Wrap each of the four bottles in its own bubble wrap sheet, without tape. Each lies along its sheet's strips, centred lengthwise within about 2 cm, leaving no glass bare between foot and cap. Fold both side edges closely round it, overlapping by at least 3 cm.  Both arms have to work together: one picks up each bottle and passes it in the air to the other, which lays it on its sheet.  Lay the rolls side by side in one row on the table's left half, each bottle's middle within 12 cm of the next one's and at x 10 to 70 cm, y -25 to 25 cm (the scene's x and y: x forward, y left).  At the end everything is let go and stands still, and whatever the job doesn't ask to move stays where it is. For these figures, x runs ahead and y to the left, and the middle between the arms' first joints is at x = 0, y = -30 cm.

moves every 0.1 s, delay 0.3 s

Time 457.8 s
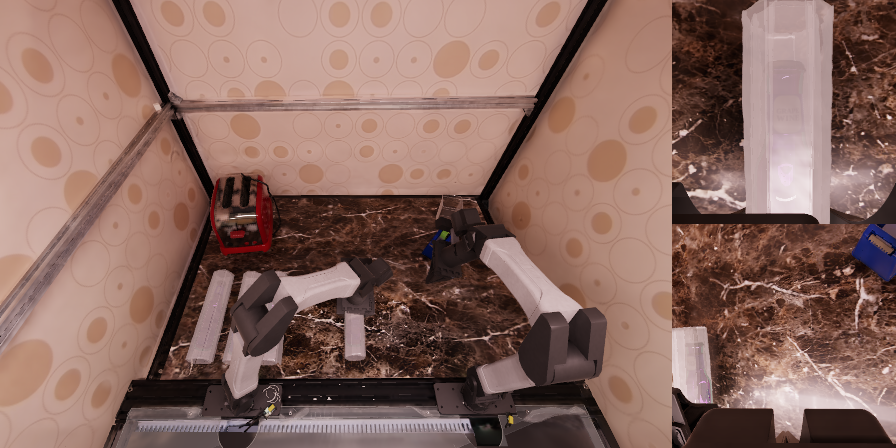C550 R569686347465590524593537498000 L516713332498597525600503498054

L502500500
hold
hold
hold
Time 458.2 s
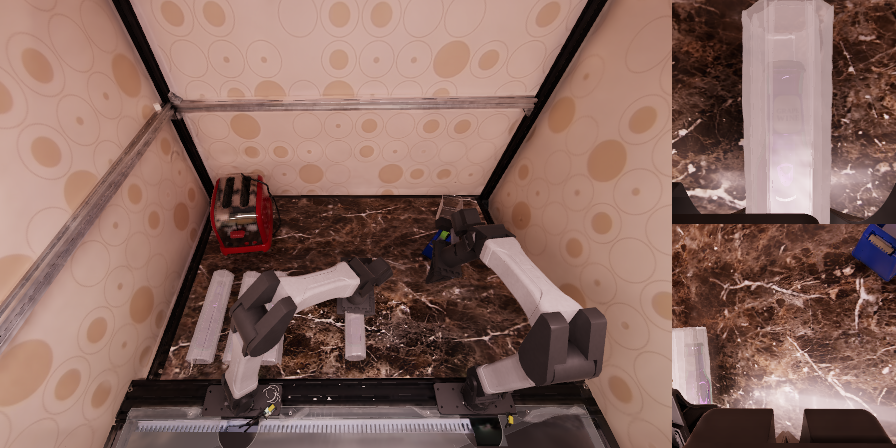C550 R569686347465590524593537498000 L516712332498597525600502498054

hold
R508492496503500495524 L485501499
R515485492505501489524 L470500498
R520480492508501486511 L461500497
R524472495512500483523 L456501498
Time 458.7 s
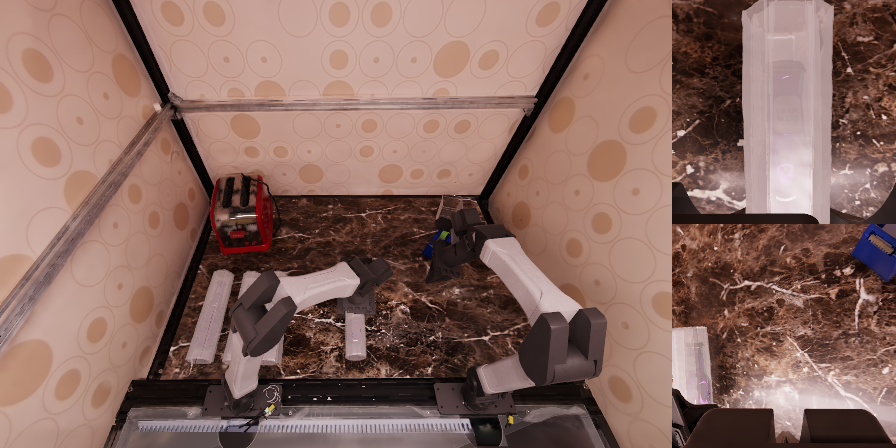C550 R569686346465591524593537497006 L516712332499597525600501498054

R525471494513499482524 L458502498499500502490
R524474493512499482512 L460503495498501502490
R525475492512499481522 L459504495
R527474492512499479525 L458504495
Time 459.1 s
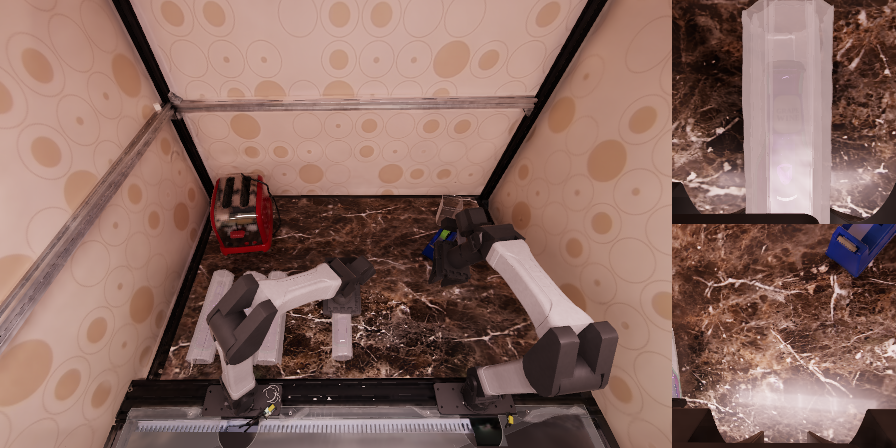C550 R574682343476593527596526496044 L505711331500597526600500500054

R526475492511499481513 L460504495
R519481496509499486500 L463506495498502502490
R512488499506499491500 L469508496499502502490
R507493500504498494500 L473509495498502502490
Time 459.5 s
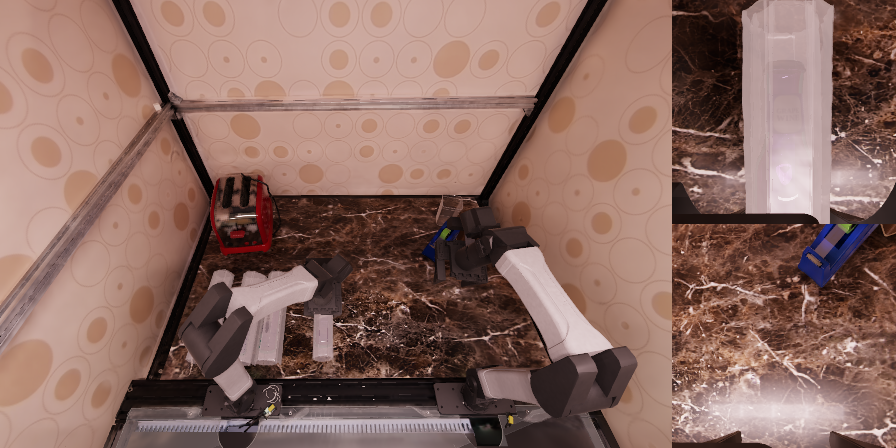C550 R580675340491593534599511498075 L491711330500597525600500501054

R504494500503498496500 L477511495497502502490
R503494499503497497500 L481512496497502502490
R502493499503497497500 L485512496498502502490
R502494499503498498500 L489510495498502502490
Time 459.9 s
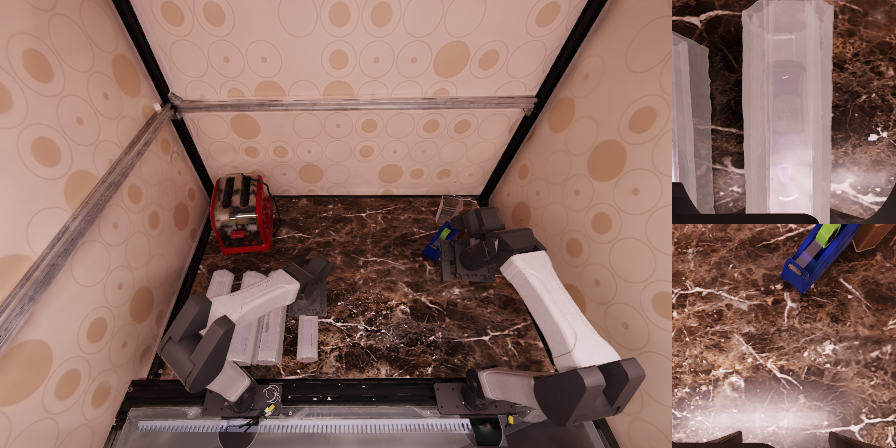C550 R583673339498592538600503497074 L481711330500597526600500502054

R501495500 L491510496498501502490
R501497500 L491511497498501502490
L490512497497500502490
L491510495497501502490
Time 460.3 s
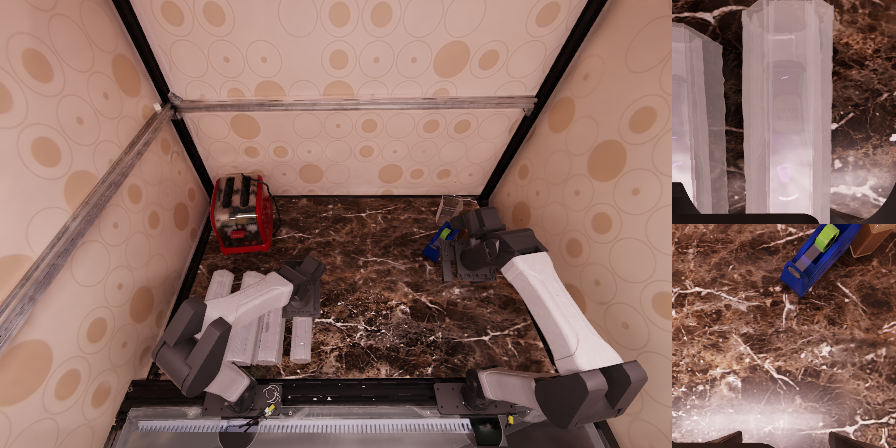C550 R584671339499592540600501499074 L478713330500596526600500501054

L493511495497501502490
L494512496
L495511496497500501490
L494510496497500502490
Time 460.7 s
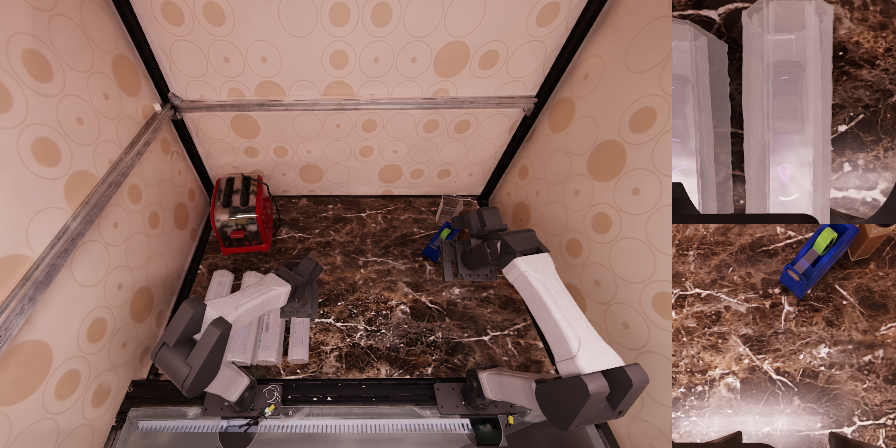C550 R584671339500591541600500500074 L476715330499597526600500500054

L494509495497500503490
L494509496498500503490
L494509496498500503490
L494509495498500503490
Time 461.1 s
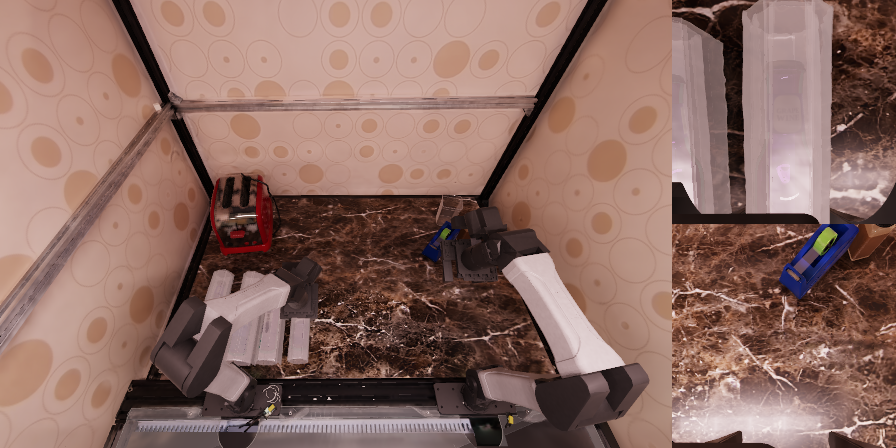C550 R584671339500591541600500500074 L476715330501597526600499500054

L494508496497499503490
L495506497498499503490
L495506497498499503490
L495506497498500503490
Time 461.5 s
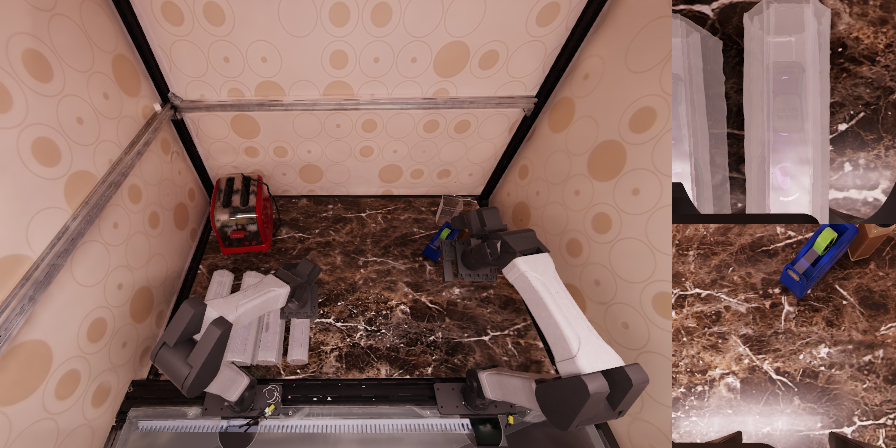C550 R584671339500591541600500500074 L476716330501597526600499500054

L495506497498500503490
L496505497498500503490
L496505497498500503490
L496505497498500502490
L496505498
L496505498
L496505498
L496505497
L496505497
L496505497
L496505497
L497504497
L497503497
L497503498498499502506
L497502498
L497501498498500502521
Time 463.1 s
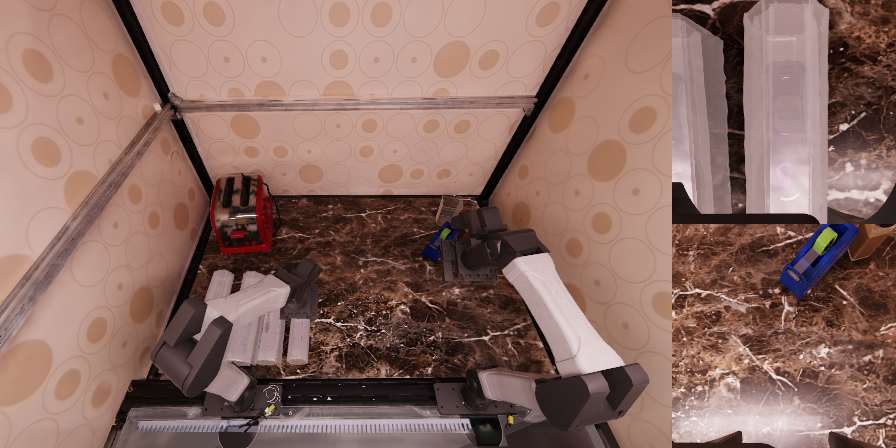C550 R584671339500591541600500500074 L476716330501597526600499500054

L498501498498500502520
L500491500502500499511
L505480504507500494500
L506466504507500493500
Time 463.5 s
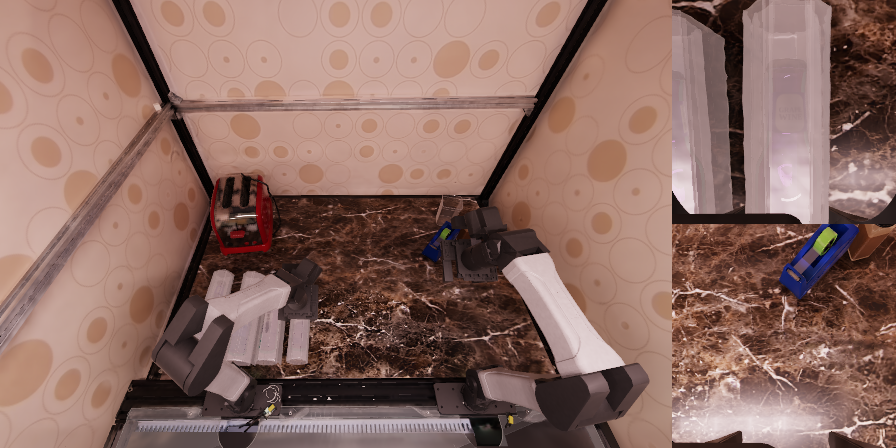C550 R584671339500591541600500500074 L475717329499597524600501500069

L506455504507500493500
L506447507506500493500
L509440513508500492500
L501440514508501492500
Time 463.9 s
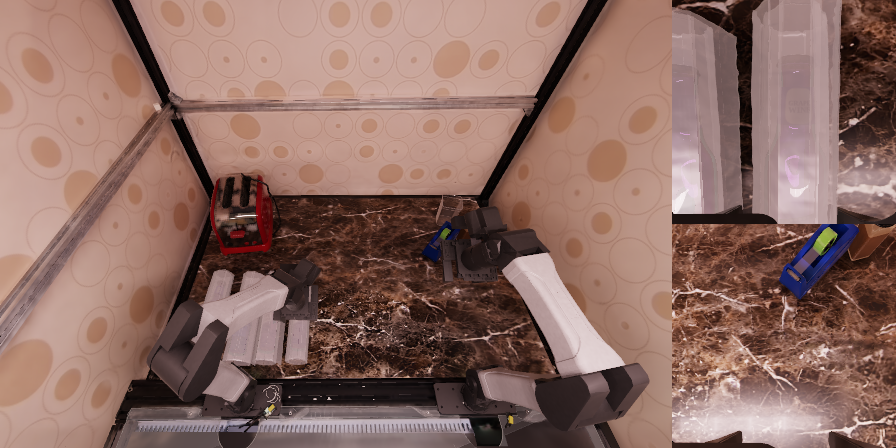C550 R584671339500591541600500500074 L473714328498597525600502500074

L492444511507501493500
L481450507506502494500
L476454505506503495500
L473455503506504495500
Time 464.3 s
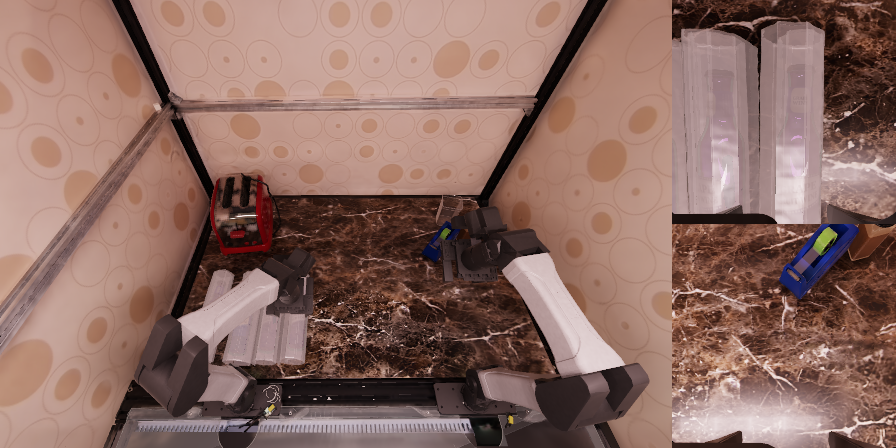C550 R584671339500591541600500500074 L470701328497597525600503502074

L472455503506505494500
L471455503506506494500
L471456503507507495500
L486466504507508495500
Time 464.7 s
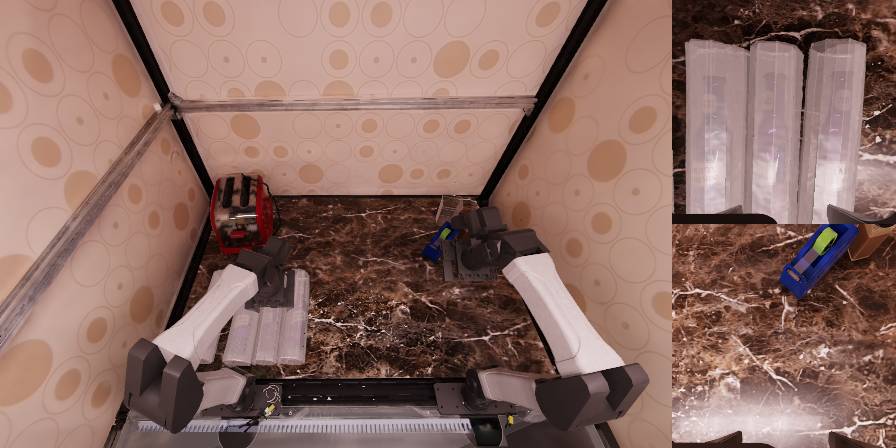C550 R584671339500591541600500500074 L457691327493597523600506505074

L499475505508508494500
L508482505507507494500
L509483504507504494500
L510483504507503494500
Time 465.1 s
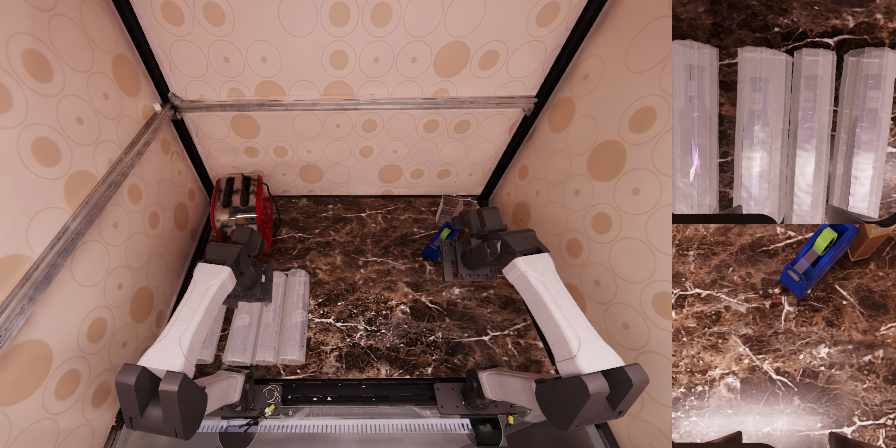C550 R584671339500591541600500500074 L446683327493597523600506505074

L510483504507502494500
L508485503506502495500
L505491502503501497500
L503497500
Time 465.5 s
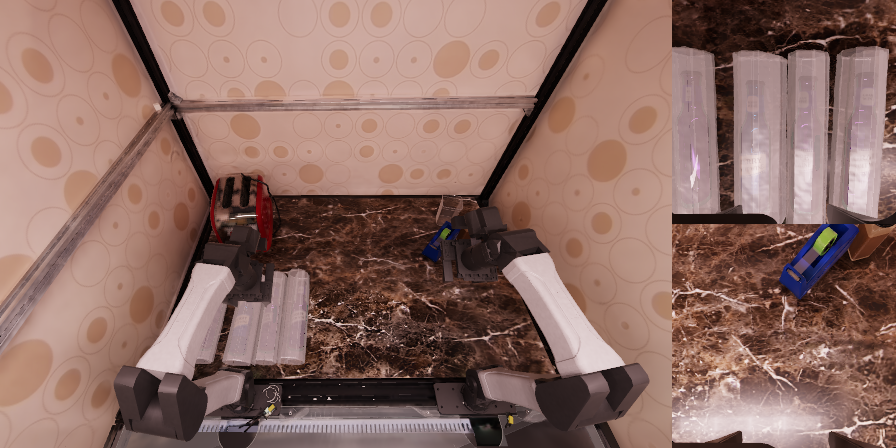C550 R584671339500591541600500500074 L446682327495597525600504501074

hold
hold
hold
L504505501499500500483
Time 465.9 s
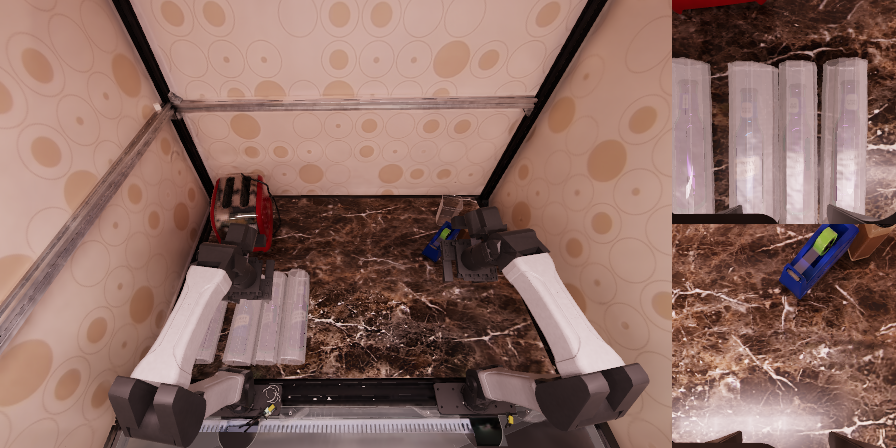C550 R584671339500591541600500500074 L448679328499596529600501500074

L509510502499500500483
L513516502498500500480
L515521502497499500488
L513527499494498501476
L513529498493497502490
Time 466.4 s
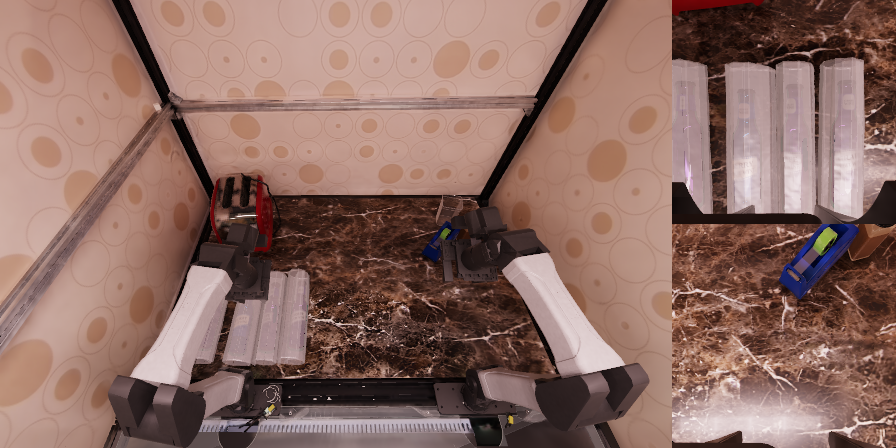C550 R584671339500591541600500500074 L449679328500595530600500499050

L512530498493497502477
L511530498494497502491
L510534497494497503484
L510538496494497503500
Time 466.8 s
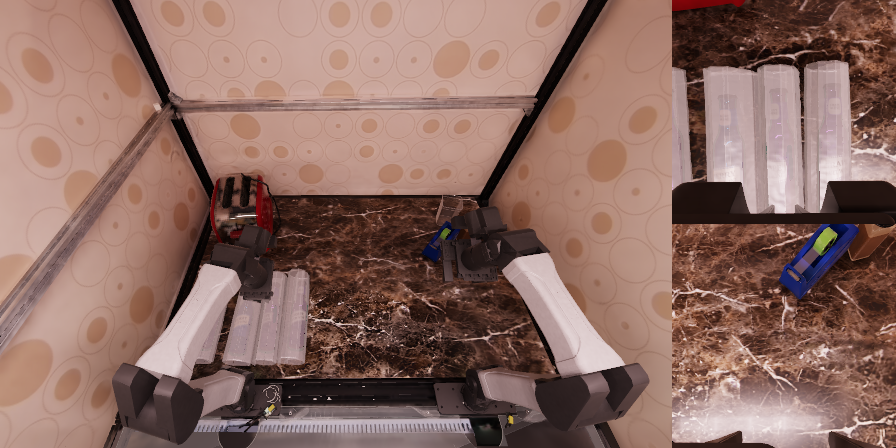C550 R584671339500591541600500500074 L455683330502596529600498498017

L508544495494497504500
L506547494495497504500
L503544492495497504500
L500539491495497504500
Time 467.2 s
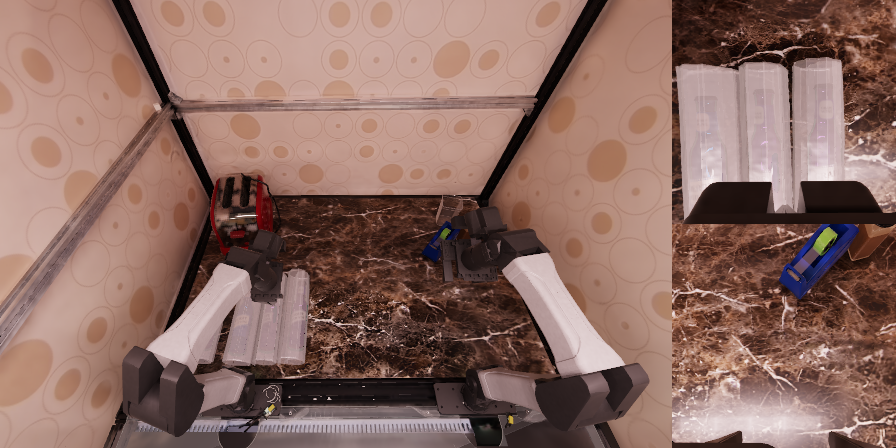C550 R584671339500591541600500500074 L460690331503596528600497498000

L500531492495498504500
L502525492496498504500
L506519493496498503500
L508516492496498503500
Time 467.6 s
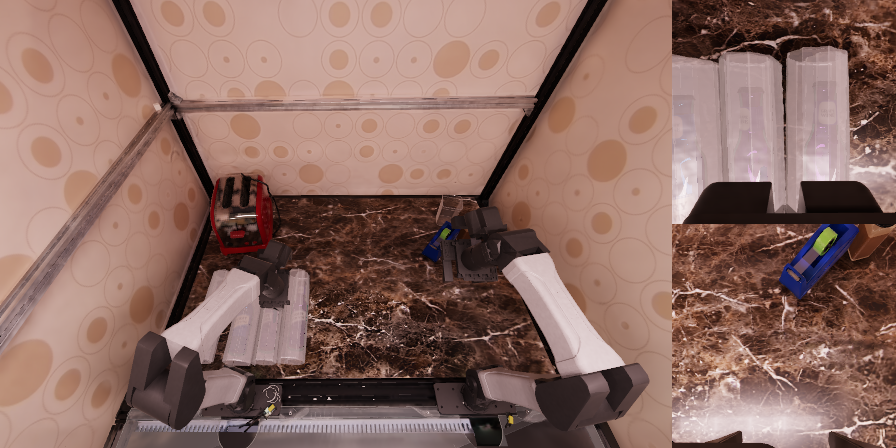C550 R584671339500591541600500500074 L462700331503596527600498499000

L510513493497498503500
L511510495497498503500
L511508497498497503500
L512505499499497503500
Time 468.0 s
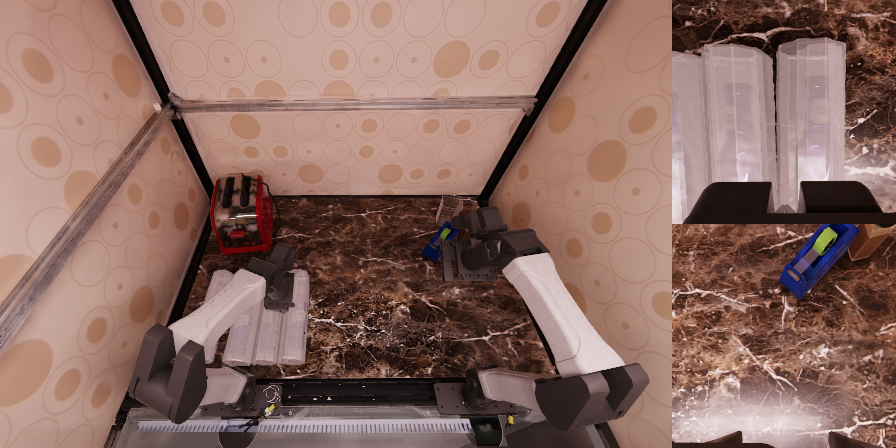C550 R584671339500591541600500500074 L465703330502597526600498498000

L513502501500497503500
L513501502500497504500
L512502502500497506500
L512503502500497507500
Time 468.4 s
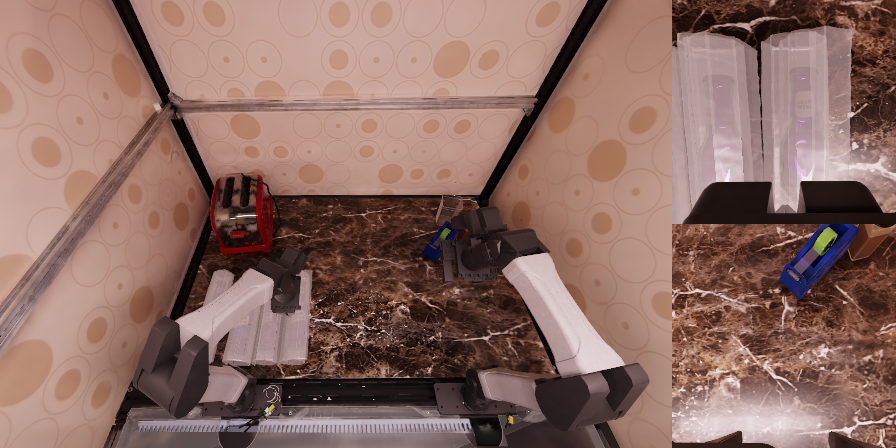C550 R584671339500591541600500500074 L470704329502597524600499498000

L512505502500497509500
L512506502500497509500
L512508503501497510500
L511508503501496511500
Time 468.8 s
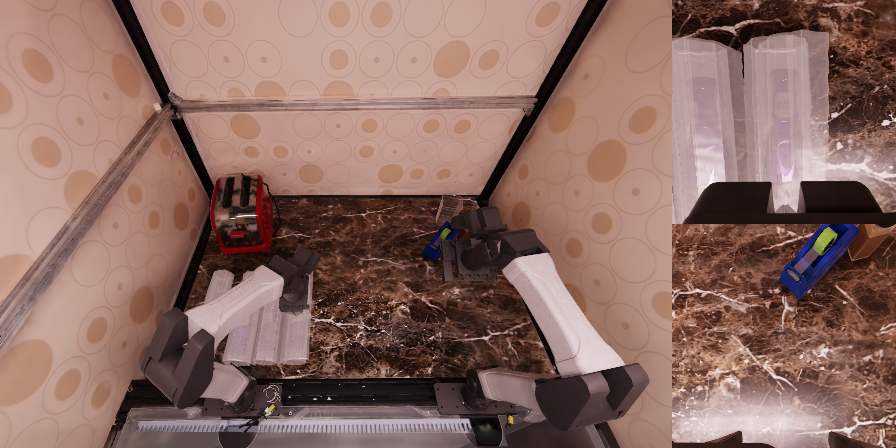C550 R584671339500591541600500500074 L475703329498597524600502497000

L510510503501496511500
L509512503502497511500
L507514503502497512500
L506515502502497513500
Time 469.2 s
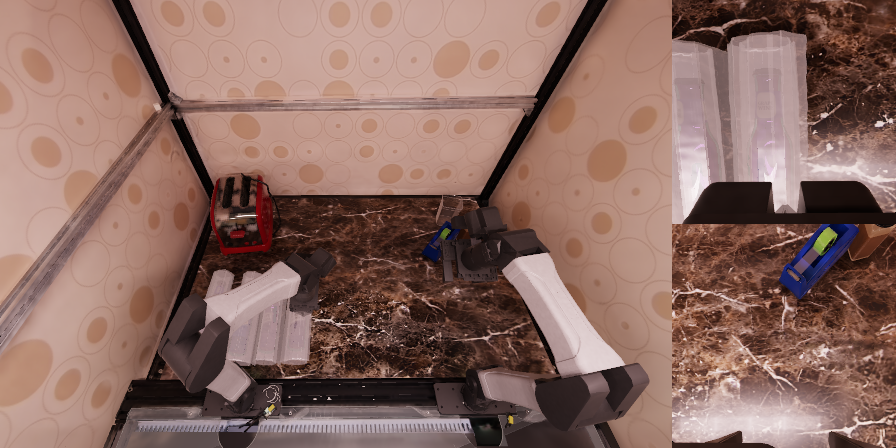C550 R584671339500591541600500500074 L479704329490597523599511497000

L504515503502497512500
L502514503502497511500
L501512503502498510500
L500512502502498509500
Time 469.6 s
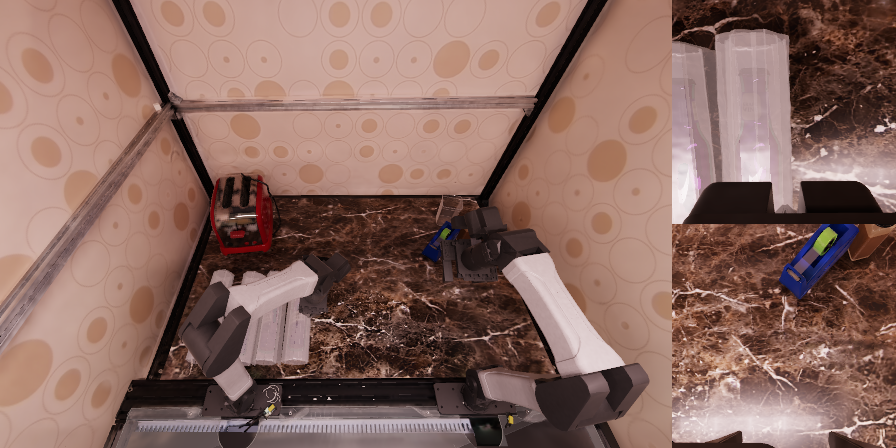C550 R584671339500591541600500500074 L483707329480595523598521498000

L499512502502499509500
L498512502502499508500
L497513502502499508500
L497510501501499507500
